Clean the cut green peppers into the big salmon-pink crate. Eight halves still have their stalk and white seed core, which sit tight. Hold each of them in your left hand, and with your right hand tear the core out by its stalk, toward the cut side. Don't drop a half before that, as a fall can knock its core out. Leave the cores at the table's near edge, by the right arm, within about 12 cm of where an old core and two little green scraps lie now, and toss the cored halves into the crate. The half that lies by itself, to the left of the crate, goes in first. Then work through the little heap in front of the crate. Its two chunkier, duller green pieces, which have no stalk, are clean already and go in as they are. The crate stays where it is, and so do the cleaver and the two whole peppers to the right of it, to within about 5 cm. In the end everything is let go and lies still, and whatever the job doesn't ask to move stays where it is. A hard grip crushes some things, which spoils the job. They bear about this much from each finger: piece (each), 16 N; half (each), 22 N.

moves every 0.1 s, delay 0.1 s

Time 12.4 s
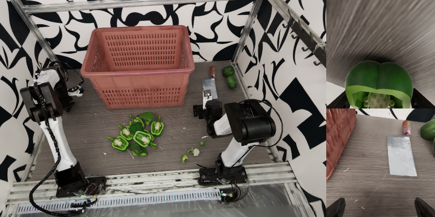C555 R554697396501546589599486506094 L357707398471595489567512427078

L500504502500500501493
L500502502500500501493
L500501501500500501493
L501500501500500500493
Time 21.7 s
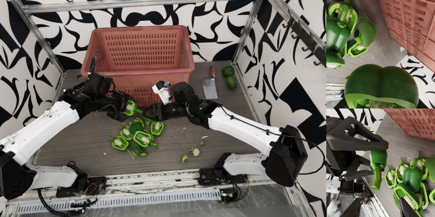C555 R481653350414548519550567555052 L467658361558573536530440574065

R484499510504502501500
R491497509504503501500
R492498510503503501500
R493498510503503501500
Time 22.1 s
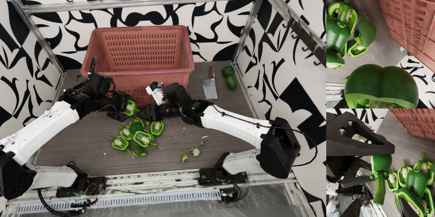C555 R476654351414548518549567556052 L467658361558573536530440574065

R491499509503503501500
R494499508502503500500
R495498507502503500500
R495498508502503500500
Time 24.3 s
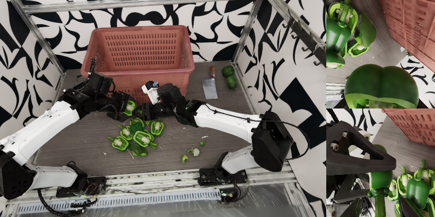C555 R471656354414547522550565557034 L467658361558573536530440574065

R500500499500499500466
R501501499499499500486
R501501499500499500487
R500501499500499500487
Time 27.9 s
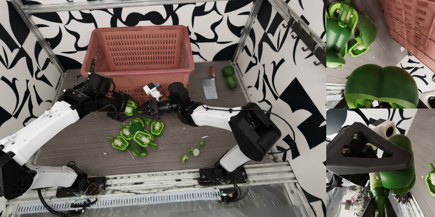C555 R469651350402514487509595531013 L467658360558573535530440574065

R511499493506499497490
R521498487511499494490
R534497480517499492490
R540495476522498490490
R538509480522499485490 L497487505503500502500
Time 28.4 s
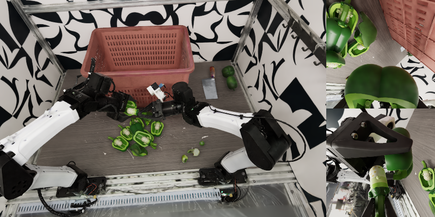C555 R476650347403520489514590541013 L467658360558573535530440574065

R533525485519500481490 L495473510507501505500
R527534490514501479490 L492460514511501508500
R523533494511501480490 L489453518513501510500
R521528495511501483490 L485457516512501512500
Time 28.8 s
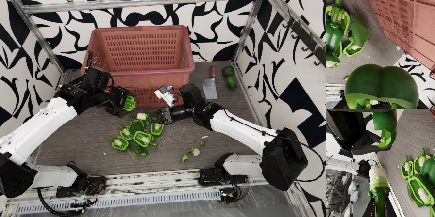C555 R486656343408538496529576559013 L467647364557571541533434567065

R516517497509501488490 L486474511508500511500
R516514498509501489490 L485477512507500513500
R517515498509501488490 L483476515508500514500
R518519497510501487490 L482466520511500515500
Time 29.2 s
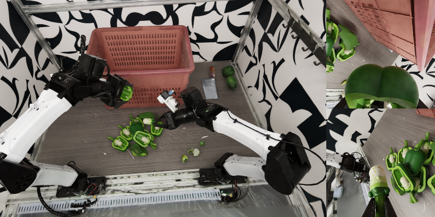C555 R491662343413550501538565565013 L465636367552572546541432560065

R514514497508500490490 L484475516509499512500
R515516496508500489490 L481478519509499514500
R517520496508500487490 L480481524510499516500
R518520495508500486490 L480479528510499516500
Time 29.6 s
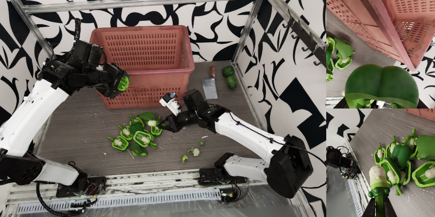C555 R496667343420559508546554570013 L462627373545572553549430552065

R520523494509500484490 L479480533512499518500
R521524494510499483490 L477483537513500519500
R519522493509498485490 L479487534512500518500
R519523495508498484490 L478494538511500518500
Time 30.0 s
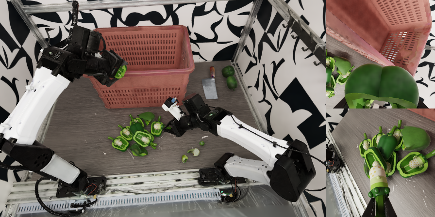C555 R501673343428568514553541574013 L459621381538570560558431544065

R519523495508498484490 L478497541511500519500
R518522495508498484490 L479497543512499518500
R519522494507499484490 L480501546512499518500
R519520495507499484490 L481503547513499517500
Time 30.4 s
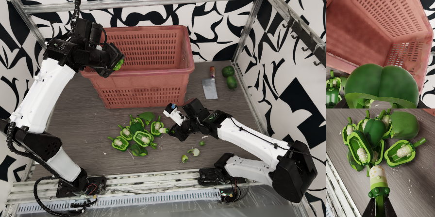C555 R506680343439577519557525578013 L454622392528571565569438538065

R519520496507499484490 L481501552514499516500
R515515497506499488490 L484497542512499513500
R514515497505499488490 L485497543512499513500
R514516497505499487490 L485497544513499513500
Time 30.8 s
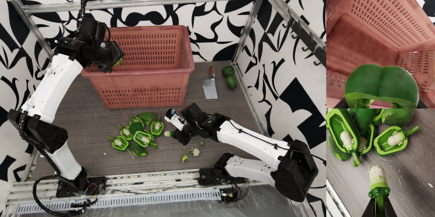C555 R511685342451583524558511581013 L451627404519570568578447533065

R514519496506498486490 L483498550514499514500
R512517497504499488490 L484497542512498512500
R511525497502500492490 L487493530510497508500
R508529499501501496490 L490487517508497505500
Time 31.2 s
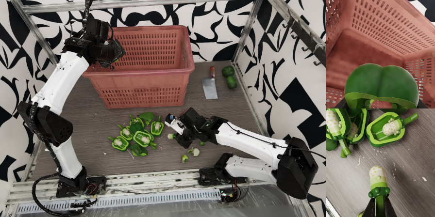C555 R514690342460587528557500582013 L448631414513568572584454528065

R505526499 L491482511508497503500
R500521501 L492484509507497502500
R496514503503500503490 L492486509506497501500
R495513503503500504490 L492487508505497501500
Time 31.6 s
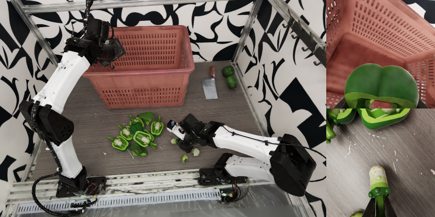C555 R518701340465590527557498582013 L448630416511566574585455527065

R496510502502501503490 L493488507505497501500
R497508502502501503490 L494492506503498501500
R499508499 L497499503
R502510498 L499502501
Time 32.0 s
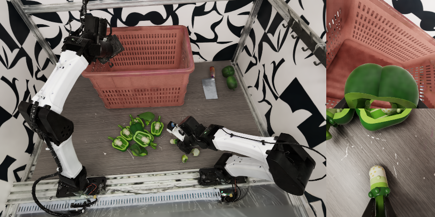C555 R517703341462588529557497582013 L446626418509563577585455527065

R504513496 L500504500
R506515494 L501504500
R507517492497501498490 L501503500
R509517490496501497490 L501502500
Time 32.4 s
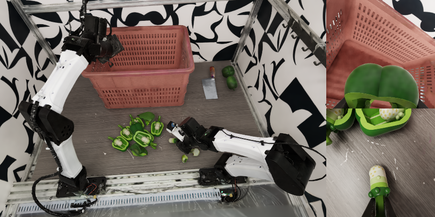C555 R515703342458585533557496582013 L446626418509563577585455527065

R510516490495501496490
R511516489494501495490
R511516488494501495514 L500499498500500500528
R511516488494501495507 L500500498500500500528
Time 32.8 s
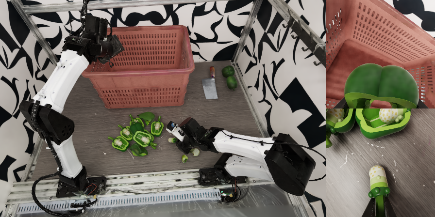C555 R515703342458584533557496582014 L446627418509563577585455527076

R511515489494501495505 L500501498500500500517
R506507493496501497500
R504505495497501498500
R502502497
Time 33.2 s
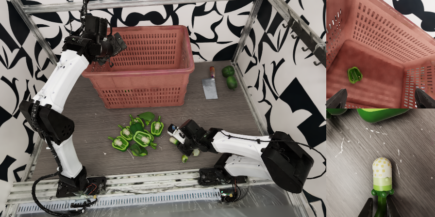C555 R518708340462588529557497582020 L446627418509563577585455527092

hold
L500501498
L500500498
L500498498
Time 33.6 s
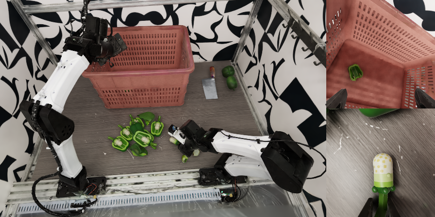C555 R518708339463588528557497582020 L446628419509563577585455527092

L500498498
L499498498
L499497499
L499496499
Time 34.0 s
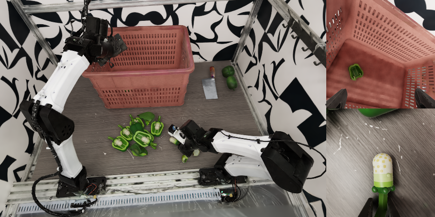C555 R518708339463588528558498582020 L446628418509564576585456527092

L500496499
L500497499
L500498499
hold
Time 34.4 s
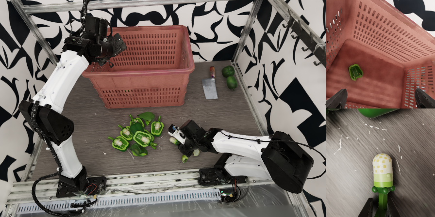C555 R518708339463588529558498582020 L445627418509563577585455527092

hold
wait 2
R499487501 L500500500502514518500
R498474501 L500500501505529536500
R494460504499499504532 L500500501506538548500
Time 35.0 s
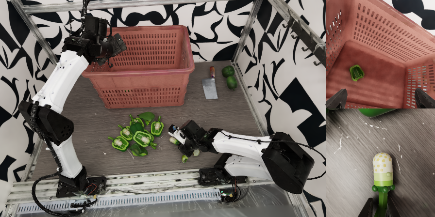C555 R519706339463588528558498582020 L445627418509563577592465518092

R490452508498500507532 L500500500507542553500
R492462504496499506517 L501500500506536546500
R489467503492498510500 L501500500507540550500
R484468503489496514500 L500500500507544555500
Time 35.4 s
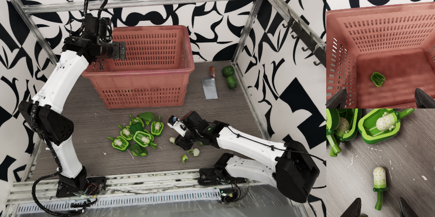C555 R516694343458585530560501580051 L445627418508564577599505485092

R478461507488495519500 L503497487505538544482
R472456508488494523500 L507492474502529531482
R473460505488493522500 L509489461499522519490
R475464502489492521500 L512487454497519513500
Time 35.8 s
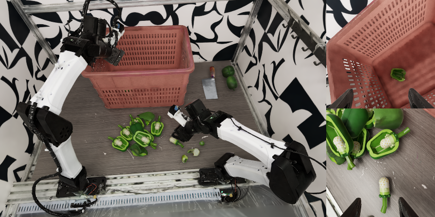C555 R511683347444580521559521578051 L445624414508564576577544454075

R476465501490492519500 L514490451496517510500
R481472499493493515500 L511499464494513507500
R481471501494494515500 L511506464493513507500
R482470502493495516500 L512509463492513507500
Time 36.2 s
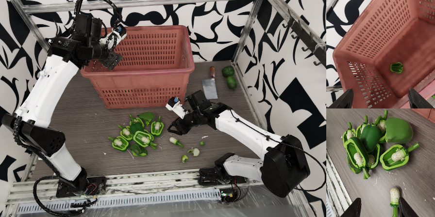C555 R506676348433573513553535577051 L448617401513564576567551445075

R480466505491495517500 L515507456492515508500
R483470504493496514500 L513504464493513506500
R483469503493495515500 L512507462494514506500
R483467503491495516500 L512513461493515506500
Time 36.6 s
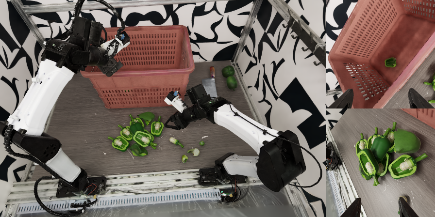C555 R503671350426567508548544576051 L452616392517567572557553437075

R481465506490495517500 L515517457493517507500
R479459508489494519500 L516520455491519508500
R477456507488494521500 L515525456489520508500
R481461506490494519500 L512525466489516507500
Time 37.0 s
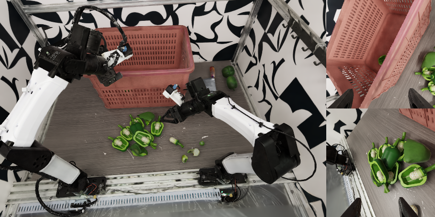C555 R498664353419558500541557571051 L455618379524571567544554428075

R487471502493495514500 L513532468487517508500
R492479499497496510500 L514537468486518508500
R494483499499496507500 L512534472487516507500
R495485500500497506500 L511537472487517506500
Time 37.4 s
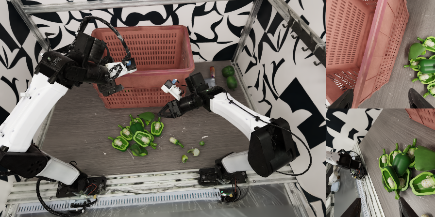C555 R495659354414550495534566567051 L458625370527578557528550418075

R495486501501497506500 L511539472487517505500
R496487500501497506500 L511539473487517505500
R496489501501498505500 L513540474488518504500
R498492501501498503500 L514541475488518503500
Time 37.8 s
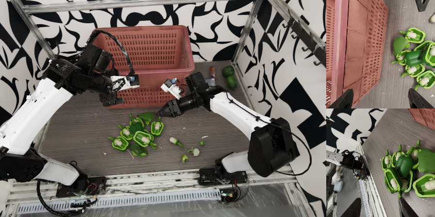C555 R495656354412547493531567567051 L460636363530585543512541410075

R499496501 L513541475488518503500
L515540475489518502500
L515540475489519501500
R501502499 L514539476489518500500
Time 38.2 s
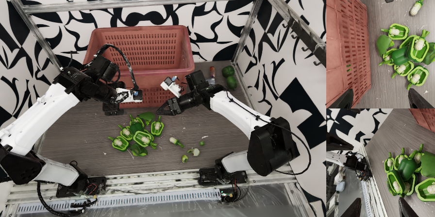C555 R494655354411545492529568568051 L462647357531590531497534406075

R501502499 L514539475489519499500
R500502499 L515539475488520499500
R501502499 L515538474488519499500
R501502499 L515539474488519498500
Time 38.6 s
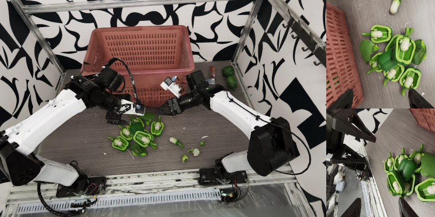C555 R494655354411545492528567568051 L464660351533593517480525405075

R500502499 L516543474487519499500
R500502499 L515543475487519499500
L516539480488514499500
L515536485490509499500
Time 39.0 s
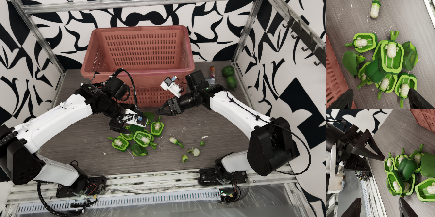C555 R494655354411545492528567568051 L467671346535593507465520408075

L514531487492506499500
L512527488492504499500
L511524489492503500500
L509522489492502500500
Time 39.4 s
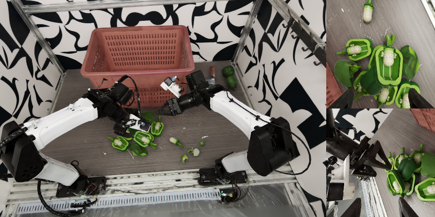C555 R494655354411545492528567568051 L470676345537593505462520410075

L508522488491502501500
L506522487491501501500
L505521487491501501500
L505522487491501502500
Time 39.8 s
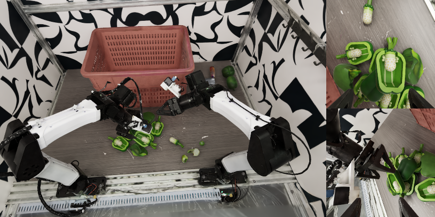C555 R494655354411545492528567568051 L472679345538592506461522411075

L504519487490500502500
L503517488490500502500
L501515488490500502500
L500514487490500502500
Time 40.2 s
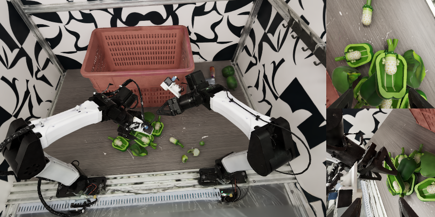C555 R494655354411546493529567568051 L473681346538592506460522411075

L500514487490500502500
L500514487490500502500
L499513488491500502500
L499508490493500502500
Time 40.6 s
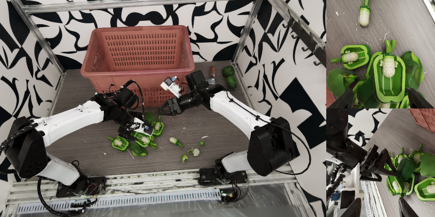C555 R494655354411546493529567568051 L473684344537593501460517410075

L499503493496500501500
L499500496
hold
hold
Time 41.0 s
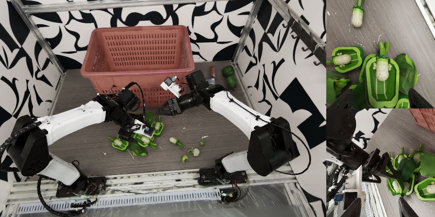C555 R494655354411546493529567568051 L473684342537593497460513409075

hold
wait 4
L502501500
L504504499502501500500
L505505499
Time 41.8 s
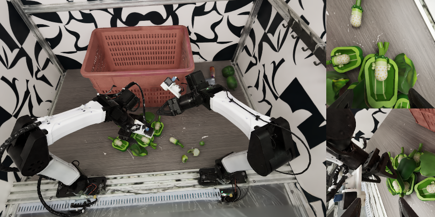C555 R494655354411546493529567568051 L473684342537593497460513409075

L505507500503501500500
L505508501504500500500
L505508502504500500500
L505508503505500500500
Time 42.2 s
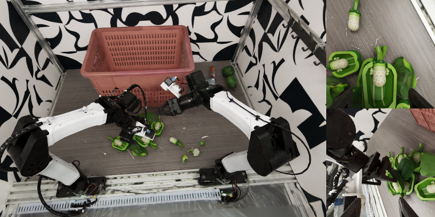C555 R494655354411546493529567568051 L474686340537593497458514410075

L505508504506500500500
L505508504505499500500
L505508504505500500500
L506507505506499500500
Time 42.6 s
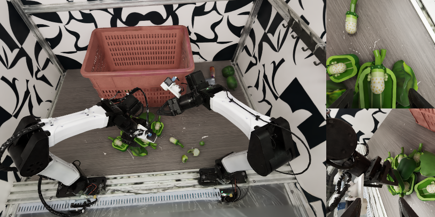C555 R494655354411546493529567568051 L476688339538593498457516411075

L505507505506499500500
L505508505506500501500
L505508505506500501500
L505508506505500500500
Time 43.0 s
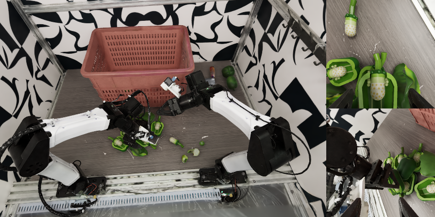C555 R494655354411546493529567568051 L478689339538593500456518412075

L505509505505499500500
L505510505505499501500
L505509505505499501500
L505509506505499501500
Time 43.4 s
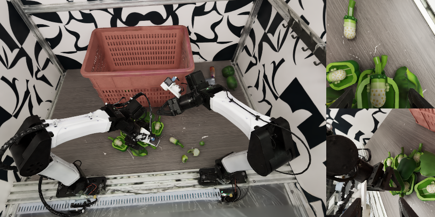C555 R494655354411546493529567568051 L480692338538593502454520413075

L504510507504499500500
L504509506504499500500
L504510506504499500500
L505510506504499500500
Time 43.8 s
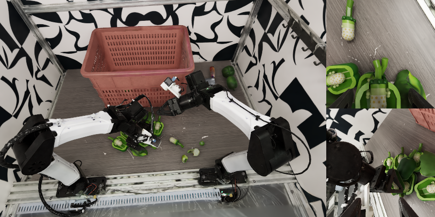C555 R494655354411546493529567568051 L480694338538592503454521414075

L504509507503498500500
L504510507503498501500
L504510507503498501500
L504510506503499501500
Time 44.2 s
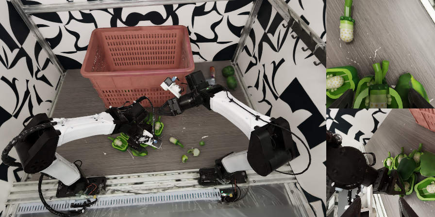C555 R494655354411546493529567568051 L481696338538592503454521414075

L501509507503499500500
L498509508503499500500
L494507509503499500500
L493505510503499500500
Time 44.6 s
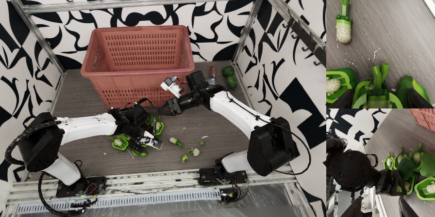C555 R494655354411546493529567568051 L482698338538593503454521414075

L493503510503499500500
L492501510503499500500
L491500509503500500500
L491500509503500500500
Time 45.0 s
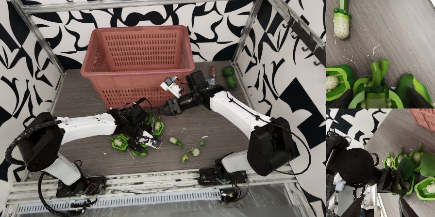C555 R494655354411546493529567568051 L480699339537593503455521413075

L492500508503501500500
L493500506504501500500
L494500505504501500495
L494500505504500500495
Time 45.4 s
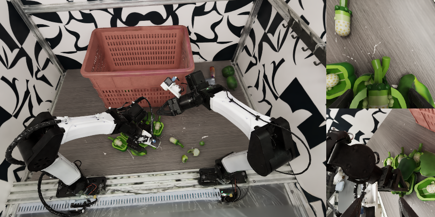C555 R494655354411546493529567568051 L479699340538592503455521413073

L495499505504500501493
L496499506503500501493
L497499505503500501493
L498499503502500500495
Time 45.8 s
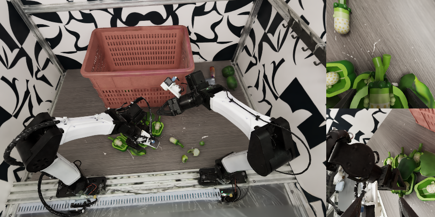C555 R494655354411546493529567568051 L478699340538593504455522414066

L499499502501499500495
L499499503501499500495
L500499503501499500507
L500499502
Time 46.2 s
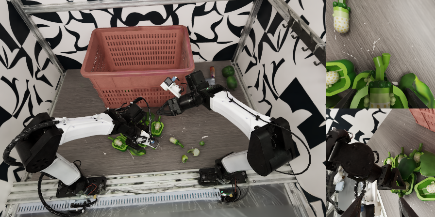C555 R494655354411546493529567568051 L478699340538593505454523414065

L500499502
L500499502
L501499502
hold
